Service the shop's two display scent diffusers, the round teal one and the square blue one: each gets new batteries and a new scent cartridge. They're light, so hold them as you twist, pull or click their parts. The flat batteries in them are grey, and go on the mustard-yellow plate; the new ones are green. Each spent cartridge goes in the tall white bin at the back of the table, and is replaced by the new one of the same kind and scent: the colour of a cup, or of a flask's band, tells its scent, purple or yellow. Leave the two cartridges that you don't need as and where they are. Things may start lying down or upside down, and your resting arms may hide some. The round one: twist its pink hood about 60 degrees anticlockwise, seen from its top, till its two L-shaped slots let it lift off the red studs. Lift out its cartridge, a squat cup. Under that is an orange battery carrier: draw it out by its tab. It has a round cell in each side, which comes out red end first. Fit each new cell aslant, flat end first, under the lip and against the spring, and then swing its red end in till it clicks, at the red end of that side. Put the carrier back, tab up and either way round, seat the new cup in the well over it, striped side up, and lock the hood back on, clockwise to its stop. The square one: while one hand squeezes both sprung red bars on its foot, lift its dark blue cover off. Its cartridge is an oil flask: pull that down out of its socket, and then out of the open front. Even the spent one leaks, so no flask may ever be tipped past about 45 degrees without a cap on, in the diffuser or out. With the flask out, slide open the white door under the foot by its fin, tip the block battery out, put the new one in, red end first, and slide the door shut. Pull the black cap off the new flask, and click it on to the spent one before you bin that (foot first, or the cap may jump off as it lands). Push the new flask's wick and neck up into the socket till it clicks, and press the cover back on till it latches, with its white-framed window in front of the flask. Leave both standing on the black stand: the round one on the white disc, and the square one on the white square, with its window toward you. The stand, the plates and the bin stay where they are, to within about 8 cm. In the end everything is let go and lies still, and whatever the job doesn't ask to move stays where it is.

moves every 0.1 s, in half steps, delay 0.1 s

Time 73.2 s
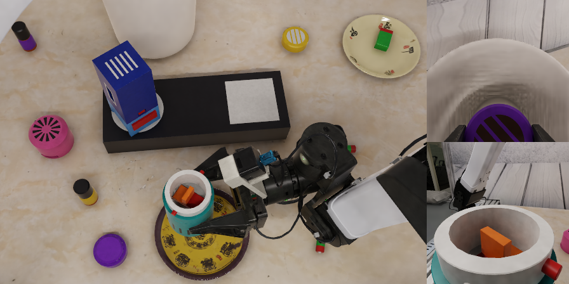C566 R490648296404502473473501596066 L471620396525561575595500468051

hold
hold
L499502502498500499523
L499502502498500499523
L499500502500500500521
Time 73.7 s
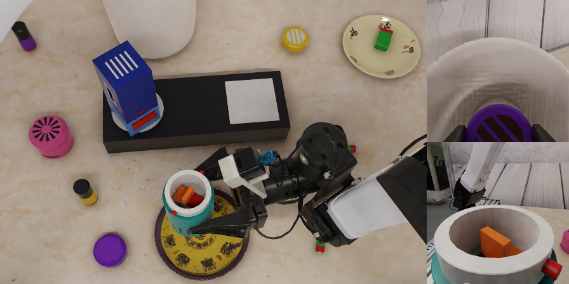C566 R490648296404502473473501596066 L471621395525561575595500468062

hold
hold
hold
L494462481
L487424462
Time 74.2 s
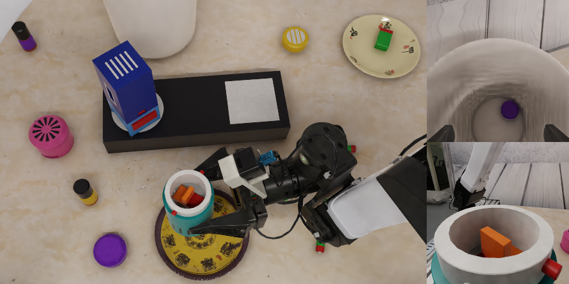C566 R490648296404502473473501596066 L471620396525561575595500468073

L487432464
L489452469
L491486476495500503500
L495508484492500504500
L496512488492500504500
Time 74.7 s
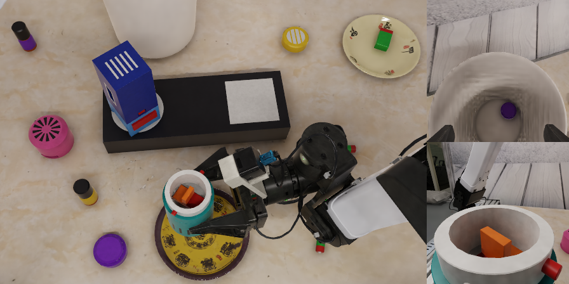C566 R490648296404502473473501596066 L470610392526560576595500468073

L498504493
L499500496
L500496500
hold
hold
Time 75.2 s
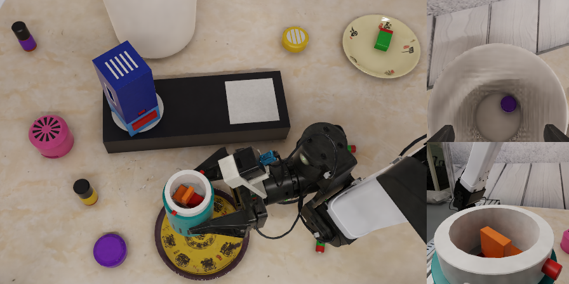C566 R490648296404502473473501596066 L469611391525562574595500468073

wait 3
R507494523506504494490 L513504475496508499485
R514488547511506485490 L528510448490514499485
R521482566516508478490 L538516422485520499491
R518486548513504479490 L535510433488520498500
R520504536507500473490 L536514430487522500484
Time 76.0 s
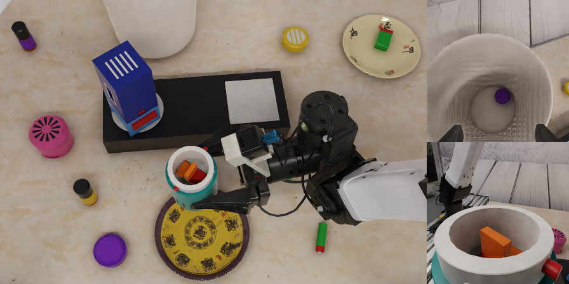C566 R491643306402507479479492597066 L473612384528565571593499464058

R524522531500500468490 L534522427485522499484
R528514543503502465490 L539536414479524501492
R526504530502502473490 L533530431483520501500
R528500524504500474490 L534526429483522501484
R529504522503500472490 L533528425481522500484
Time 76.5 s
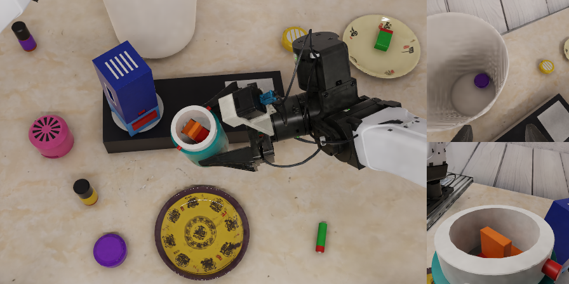C566 R494642319404523485481485597066 L479612371536569563588496454039

R530496537506502470490 L538534411479526501491
R525500527502500475490 L531530426481522500500
R526508523500500475490 L531530424481522500487
R526510523499500472490 L530530421480522502487
R526502536501502471490 L535534413479524501493
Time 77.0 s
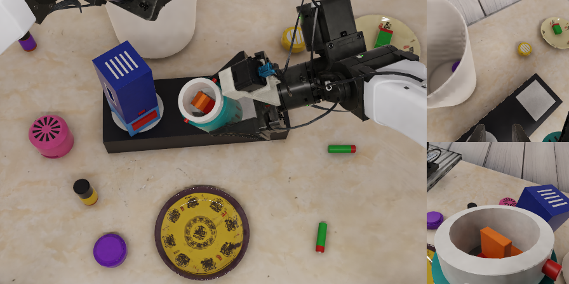C566 R498640329408538492482477596066 L486615359543574553583492444018

R525496527501502477490 L529530425480520502500
R523496518498502480490 L524528432483518501500
R518502508495500482490 L519528443485516501500
R516502509495500484490 L516528444485514501500
R515498507496500486490 L516526451485514501500
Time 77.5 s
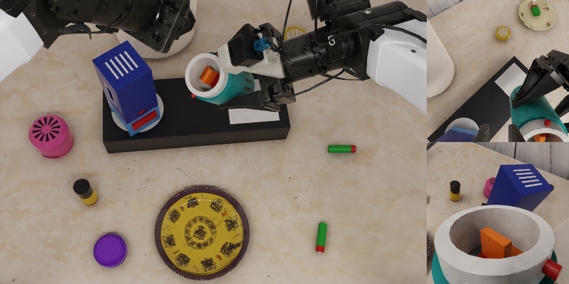C566 R501638339414550499482471594066 L492617347547577543576488437015

R513498500493500489490 L512524456485512501500
R509498497492498491490 L508522463487510502500
R508498496492498493490 L506522464487510500500
R508498494491498495490 L505522466489510501500
R508496494491498495490 L505520466489510501500
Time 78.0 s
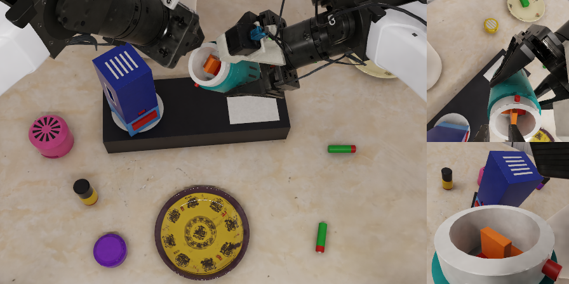C566 R503638344417556502481469593066 L494618342549579537573486433015

R508494494493498496490 L509520467489510501500
R505494491492498498490 L506520470489508501500
R502496486490498499490 L502520475491506501500
R502498482490498499490 L498518480491504501500
R502498482489498501490 L497518482491504501500
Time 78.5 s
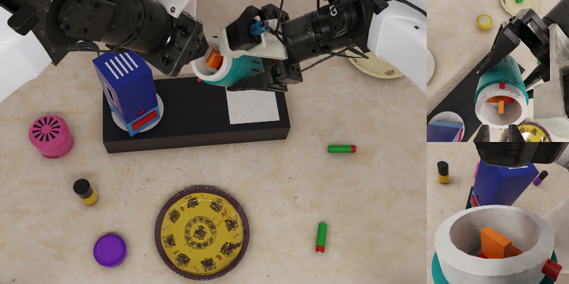C566 R504638345419558503481468593066 L495618340550579535572485432015

R499498483489498501490 L499516485491504501500
R500496481489498501490 L499516485491504501500
R499496483491498501490 L498514487494504500500
R498494487493498502490 L499512491
R497494491495498503490 L499506496
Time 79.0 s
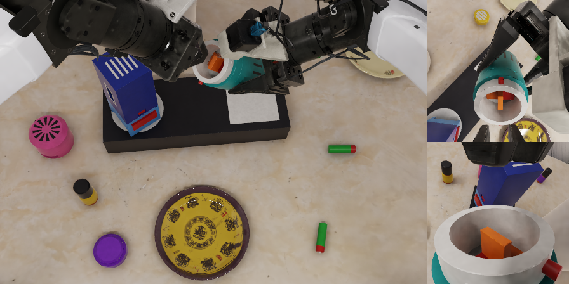C566 R505638344420560502481471594066 L495620338550581532571483431015

R496492494
R495492496
R497496497
R497498497
L499498502
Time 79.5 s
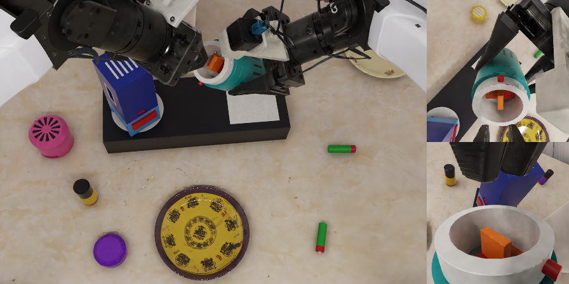C566 R504638343419559500480473594066 L495621337550581531570482431015

L499496502
hold
hold
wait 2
L509514505
L516526508501500496500
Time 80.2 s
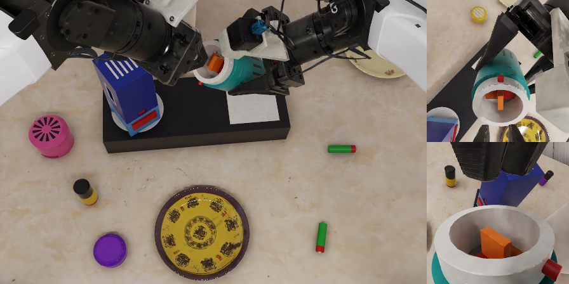C566 R504637343419559500480473594066 L495620337551581531570483431015

L520534511
L524532510502500494500
L526520511504500493500
L524514510502500494500
L520512509
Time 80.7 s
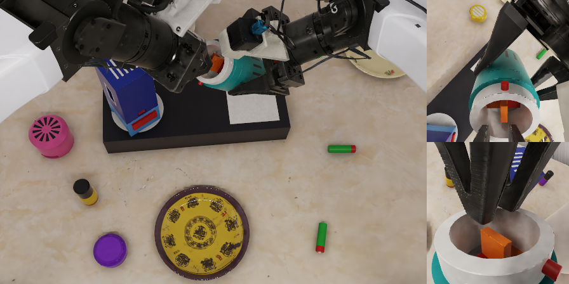C566 R504637343419559500480473594066 L497626338551580531570483430015

L520512509
L520520509
L523526507
L522532509
L519534506
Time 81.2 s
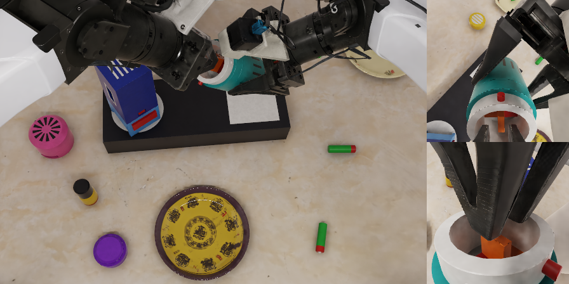C566 R504637343419559500480473594066 L499625339553578534569483430015

L515536507493498502500
L513536504493498502500
L513536504493498502500
L511534504492498504500
L511530504493498502500
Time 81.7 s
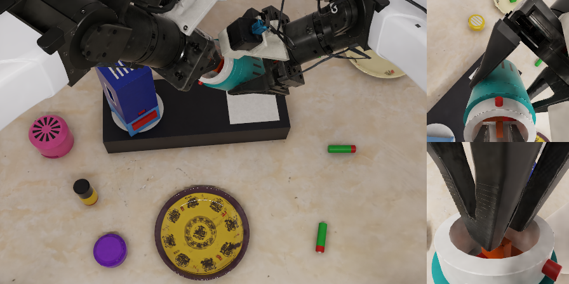C566 R504637343419559500480472594066 L500625340554577534569483430015

L509526505495498503500
L505516504
L501506503
hold
hold
